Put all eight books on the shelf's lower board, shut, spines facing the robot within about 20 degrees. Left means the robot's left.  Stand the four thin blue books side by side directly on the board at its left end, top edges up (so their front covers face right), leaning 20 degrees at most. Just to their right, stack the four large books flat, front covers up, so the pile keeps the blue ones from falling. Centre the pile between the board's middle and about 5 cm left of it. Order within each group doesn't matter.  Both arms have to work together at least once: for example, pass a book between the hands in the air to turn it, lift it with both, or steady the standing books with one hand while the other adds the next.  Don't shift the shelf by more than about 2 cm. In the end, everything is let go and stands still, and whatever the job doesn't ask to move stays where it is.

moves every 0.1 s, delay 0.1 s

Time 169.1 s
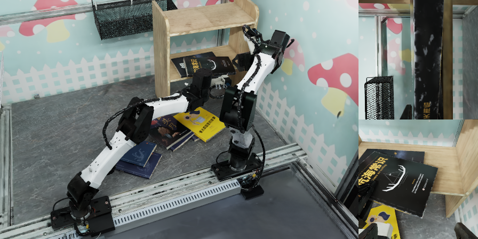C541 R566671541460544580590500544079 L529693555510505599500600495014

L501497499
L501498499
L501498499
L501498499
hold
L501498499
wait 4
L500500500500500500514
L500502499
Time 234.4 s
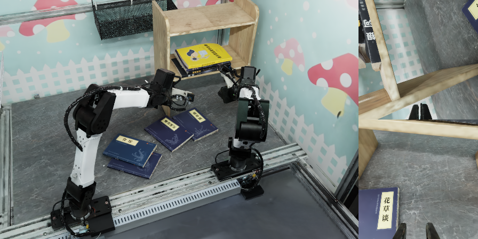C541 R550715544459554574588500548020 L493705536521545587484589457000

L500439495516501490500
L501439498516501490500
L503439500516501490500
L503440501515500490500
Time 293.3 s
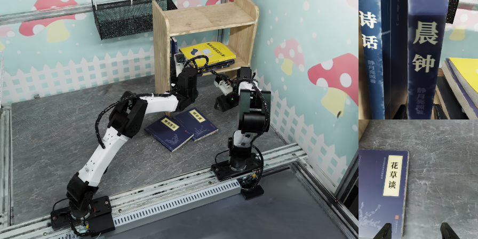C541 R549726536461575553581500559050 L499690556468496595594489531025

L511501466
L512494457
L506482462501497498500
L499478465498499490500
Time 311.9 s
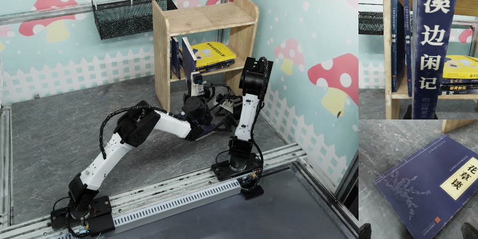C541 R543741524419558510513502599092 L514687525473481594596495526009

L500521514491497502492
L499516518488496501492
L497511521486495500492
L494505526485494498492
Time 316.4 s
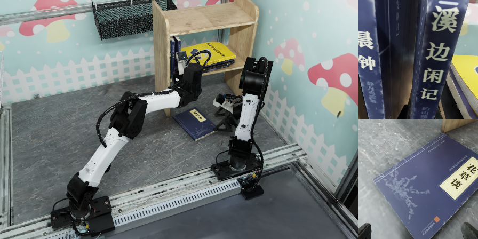C541 R543741524419558510513502599092 L501689555466503594593490534018

L504507500499500501506
L504506499
L507505490
L510505481
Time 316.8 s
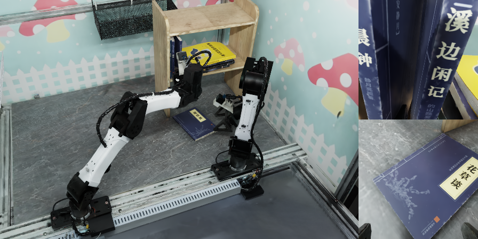C541 R543741524419558510513502599092 L501689555466503594593490534022

L514503468
L518499459
L518497465
L518501468497505493500
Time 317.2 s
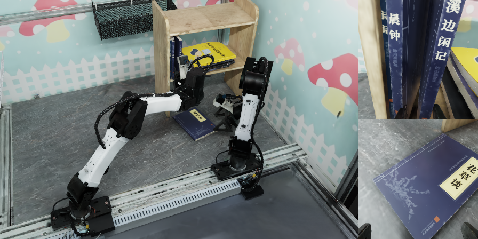C541 R543741524419558510513502599092 L502690547463504593592492537023

L518509472492508488500
L515522473487510485506
L514532476483512483506
L515545479480513483506
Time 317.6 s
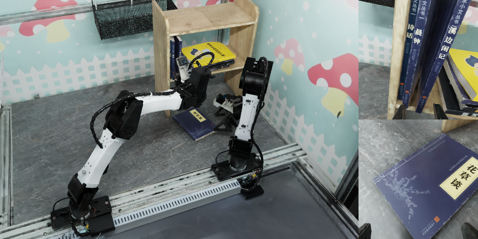C541 R543741524419558510513502599092 L503686538465510593591479536027

L516555479477514484500
L516561479475513484500
L515561478474512484500
L515557478474511483505
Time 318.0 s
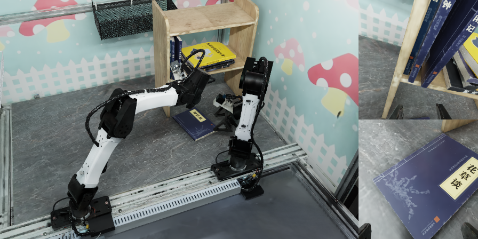C541 R543741524419558510513502599092 L504695534476530592588466534031

L514554476474511482505
L513551477474509482505
L511549478474508482500
L513547477474508482500
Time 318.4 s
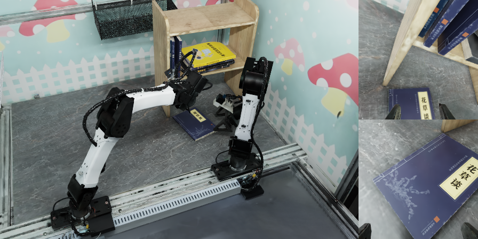C541 R543741524419558510513502599092 L504705530488550586582457537037

L513548475473508482500
L514546474473508482500
L515545474473508481500
R500501500 L516544474474508481500
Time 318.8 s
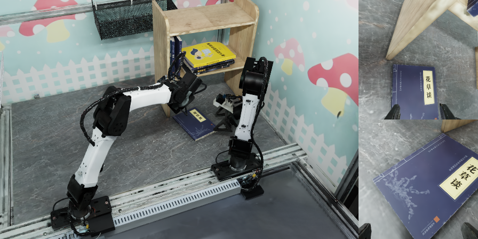C541 R543741524419558510513502599092 L504715526501567574574450544038

R500502500 L516543474474508481500
R499505501 L518542475474508481500
R499507501 L519540477474508480500
R499510501 L521540480474507480500
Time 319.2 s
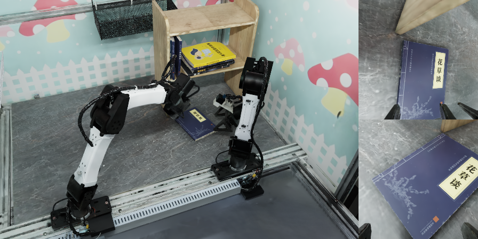C541 R543741525419558510513501599092 L505724523514579559566447554038

R498512500 L522542483474507480500
R497513498 L523544486480507485500
R496512497497501502500 L523547487484508491500
R496511495496501502500 L522548487488508496500
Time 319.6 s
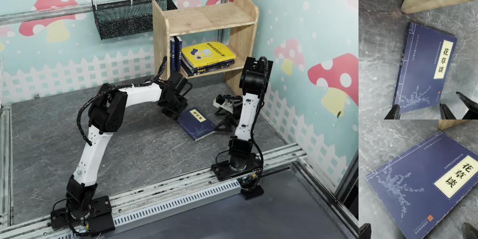C541 R544742526420559512513498599092 L506728522529583547556445562038

R496510494496501502500 L520545488490507498500
R496509494496501502500 L517540489492506499500
R496508493495501502500 L516538489492506499500
R495508493495501502500 L515538488493506499500
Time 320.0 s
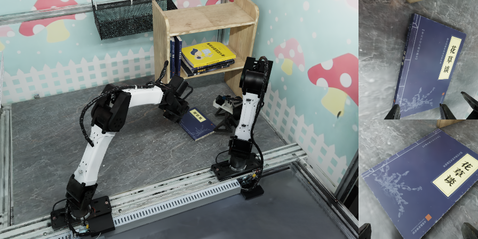C541 R544743527420559513513497599092 L508733523532584544555446563038

R495508492495500502500 L514539488492506500500
R495509492495500502500 L514540488492506500500
R497507494496501502500 L514539488492506500500
R498503497 L513534488493506500500
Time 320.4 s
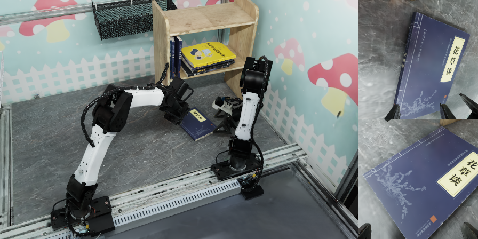C541 R543745525420559511513500599092 L509736523532584544555446563038

L513531487493506500500
L512530486493506500500
L511531486492506501500
L511531485492506501500
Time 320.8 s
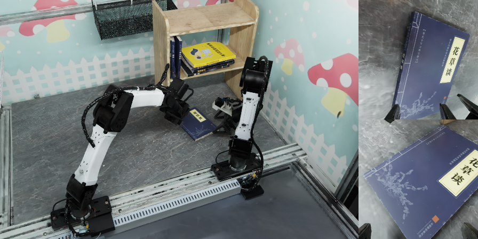C541 R543746525420559511514501599092 L509736524533583545555445563038

L511531485492506501500
L509527487493505501500
L507516491495504500500
L505505494498503500500
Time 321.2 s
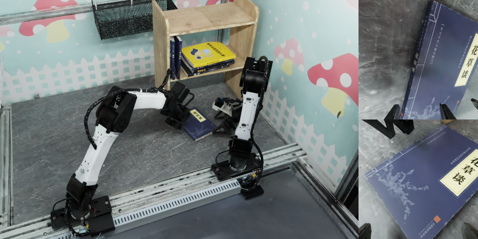C541 R543746525420559511514501599092 L510744522533586539557449565038

L503500497
hold
hold
hold
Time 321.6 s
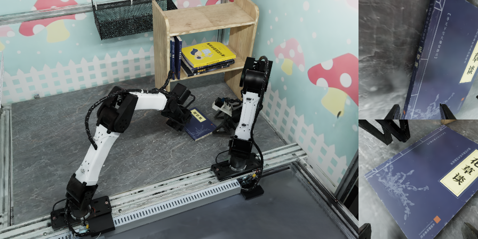C541 R543746525420559511514501599092 L511744520534586537558450564038

hold
R499503500 L498502500
R499506499 L497505500
R499507499 L497506500
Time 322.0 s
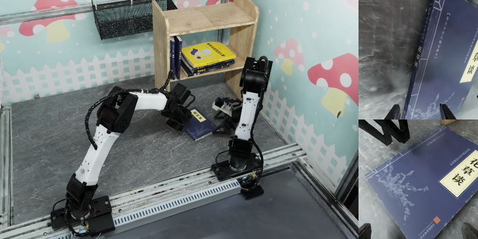C541 R543746525419558511514501599092 L511744520534586537558450564038

R499507500 L497509500
R499507501 L498510501
R499508501 L499511502
R499507501 L500512502
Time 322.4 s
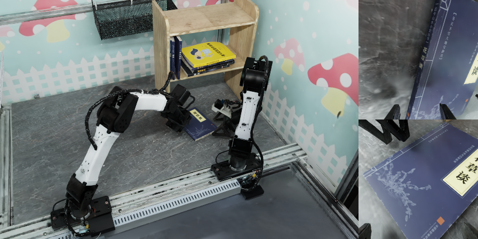C541 R542748524419558511514502599092 L511746520534587537559450564038

R500505501 L500513502
R500503502 L499513502
R500502501 L500513502
L500513502
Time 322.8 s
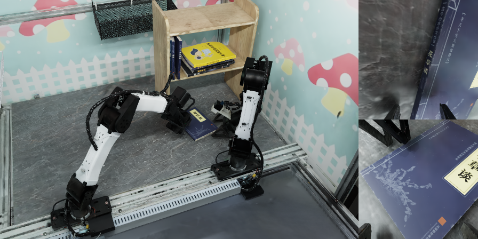C541 R542749524419558511514502599092 L511749520534587537559450564038

L500513502
L499513502
L499516501
L498519500
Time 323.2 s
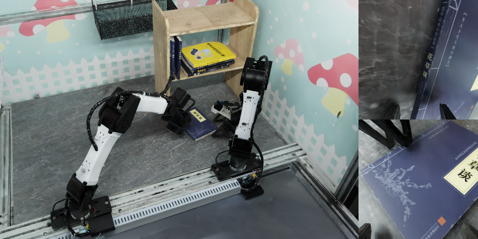C541 R542750524419558511514501599092 L512750521535586538558448563038

L500500500500500500500
L500500500
L499500499
hold
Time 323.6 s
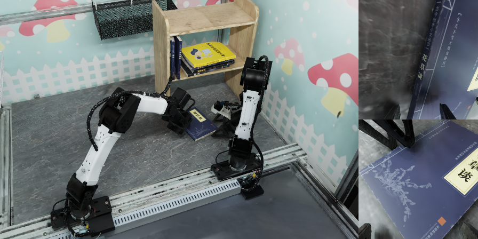C541 R542750524419558511514501599092 L513749522536585539558447562038

R497504498 L504500502
R493507496 L509499505498499502500
R491506495 L513498508
R492503497 L513497508
R489501489 L507495501500500500500
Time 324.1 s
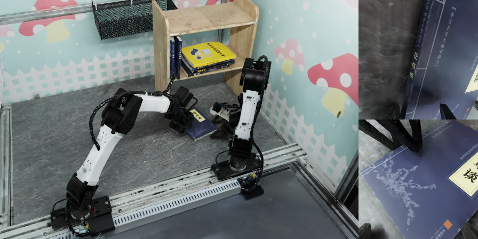C541 R540751524419557512515501599092 L514750523534587537559450564038

R484500481499499500500 L505493495
R478500472497497501500 L497493486502502497500
R472500464495495502500 L490494477502503497500
R467500461495494503500 L485494473502503496500
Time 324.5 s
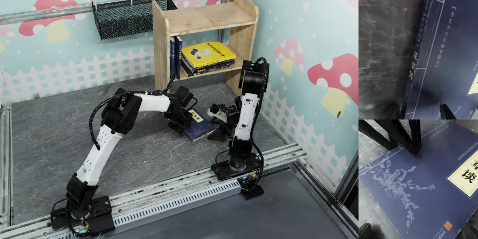C541 R537751521420558514515497599092 L511750520530588535560453565038

R466499463495494503500 L485493474503503495500
R465500467495494503500 L483493477503502494500
R500500500500500500500 L500500500500500500500
R500500500500500500500 L500500500500500500500
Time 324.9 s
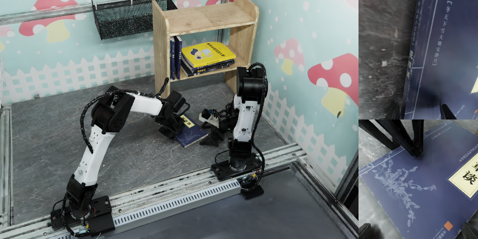C541 R527751514418557510509496600092 L502750511528590533563457565038

R504500503 L506499506
R498499500503498498500
R499499500502498499500
hold
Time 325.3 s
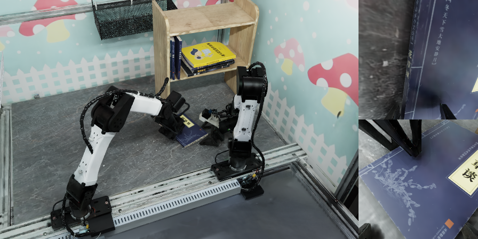C541 R528751514418556510511497599092 L503750512528590533563457565038

hold
R494499495500497500500 L505494501503501495500
R488498491498495501500 L509488503505501490500
R484498487497495501500 L504488499505501491500
R484499483497496502500 L503487497505502491500
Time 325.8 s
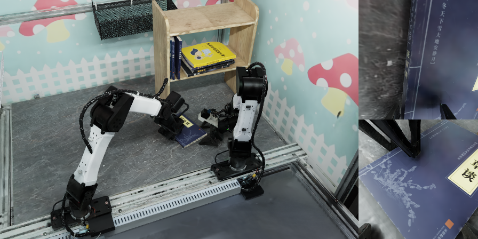C541 R526751514418557509508496600092 L502750511528590533563457565038

R484499480496497502500 L502487495505502491500
R483499479496497503500 L501487495505502491500
R482499480496496503500 L499488495505502492500
R481498482497496504500 L498488496505501492500
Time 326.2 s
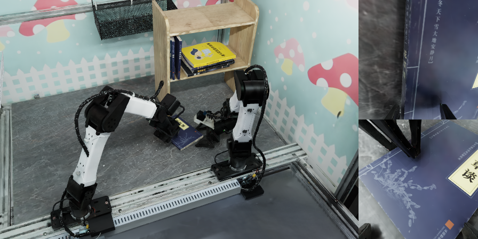C541 R522751511418557506505496600092 L497750506528590533563457565038

R480498484497496504500 L497487498506501492500
R479498485497495504500 L496488498506501492500
R478498487496495504500 L495487501506500492500
R478499489496495504500 L494487503506499492500
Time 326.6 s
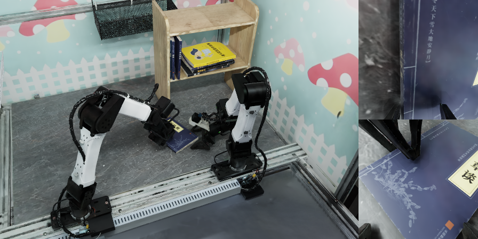C541 R516751507417556503500496600092 L492750502529590532563457565038

R478499491496495504500 L493487505506499492500
R478499493496494504500 L493487506506499492500
R478499494496494503500 L492487509507498492500
R479498496496494503500 L493487511507498493500
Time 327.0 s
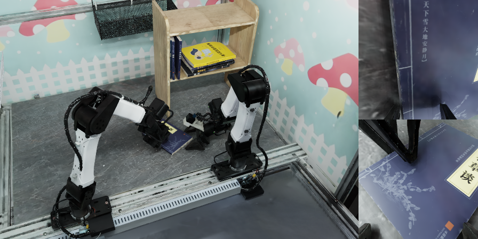C541 R510751507416554498495496600092 L487750499529590532561457566038

R484498496496496502500 L498487512507499493500
R487498497496496502500 L500487513508499493500
R487498497496496502500 L501487514508499493500
R486499498497495502500 L500487514508499494500
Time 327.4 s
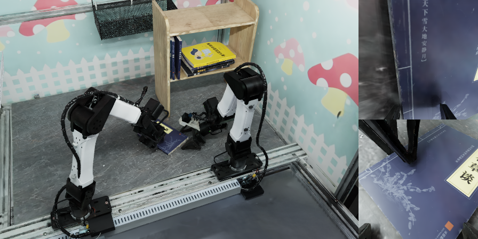C541 R506751507416554495492496600092 L483750499529590532560457568038

R489498497497496502500 L501487514507499494500
R489499496497496502500 L501488514508499494500
R489499496497495502500 L499489514508499494500
R488499497497495502500 L498489515508499495500
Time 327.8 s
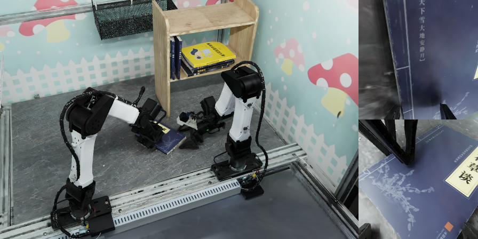C541 R503751508416553494490496599092 L481750499529590533559456568038

R490499496497495502500 L501489515507499495500
R493499494497496502500 L503489514507499495500
R495499493496497502500 L504489514508499495500
R495499492496497502500 L504489514508499496500
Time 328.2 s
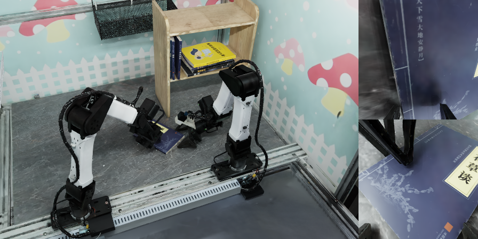C541 R501751509416553492489496599092 L480750499530590533558456568038

R495499492496497502500 L504489514508499496500
R496499492496497502500 L504489514507499496500
R496499492497497502500 L505489514507500495500
R496499492497496502500 L505489513507500495500
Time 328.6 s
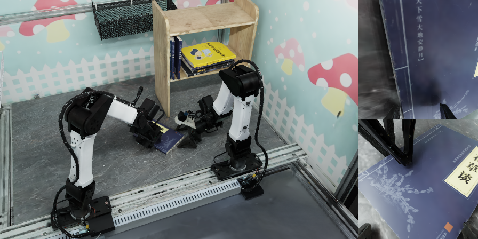C541 R501751509416553492489496599092 L480750499530590533558456568038

R496499492496495503500 L509487515507499496500
R497499492496494504500 L513485516508497496500
R497499492496494504500 L515476519508497496500
R497499491496495503500 L516467522507497495500
R498499491496497502500 L519458526508498494500
R497499491496498502500 L521451531509498493500
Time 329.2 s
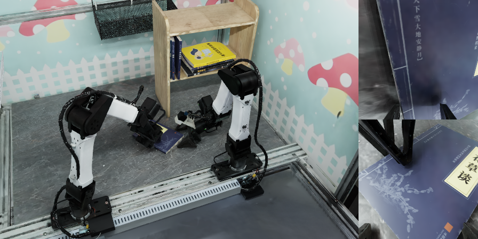C541 R501751509415552491487496599092 L480749498528591531558459570039

R495499491497505502500 L524447535511499492500
R492499491497511502500 L527445538512499491500
R490499490497516502500 L528450538513499491500
R488499491497519502500 L530455538515499490500
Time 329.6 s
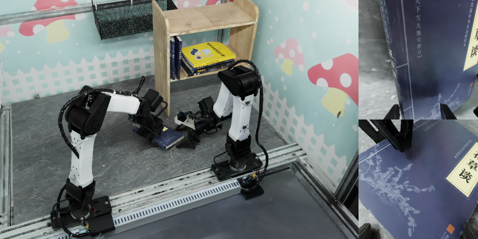C541 R500751509414551498495496600092 L481741500524593527559464572039

R487499492496521502500 L529465534516499489500
R487499493496522502500 L529472530516499488500
R490499494496515502500 L528484522516500487500
R493499494496507502500 L526495515516500487500
